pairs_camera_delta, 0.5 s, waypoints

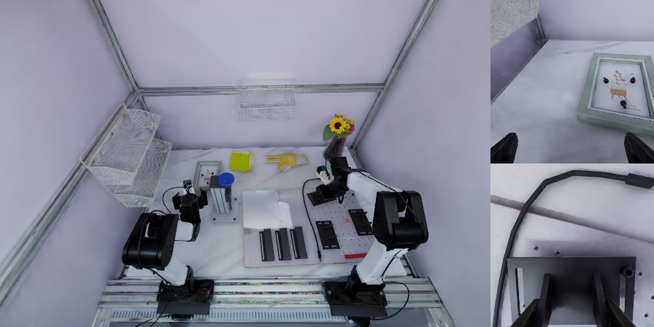R 366 147 935, -7 41 91, 96 -23 18, 52. L -256 134 924, -30 -46 84, 96 -15 25, 95. Camera 879, -3 -65 -76

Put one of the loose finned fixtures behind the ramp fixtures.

R: position x=-147 y=+14 z=-31 rotation rx=+1.0 ry=-24.9 rz=-27.9 grip=-10 | L: position x=+0 y=+0 z=+0
